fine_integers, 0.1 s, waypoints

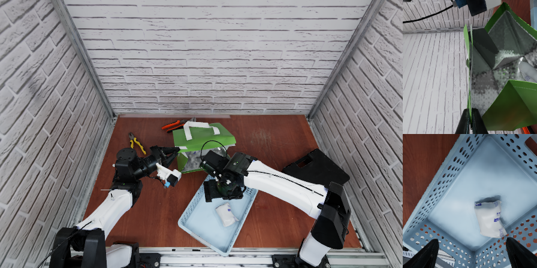R 202 -9 142, 6 14 -99, 15 -98 -13, 77. L 336 153 243, 59 -80 -6, -2 7 -100, 2. Camera -103 59 886, 63 0 -78, 1 -100 1
20249,-907,14244,-29983,-2213,-1107,7684,33597,15272,24298,-6019,19219,-17882,195

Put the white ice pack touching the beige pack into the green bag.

18552,-3135,13064,-31256,-3693,171,7784,33598,15251,24353,-6048,19247,-17817,0
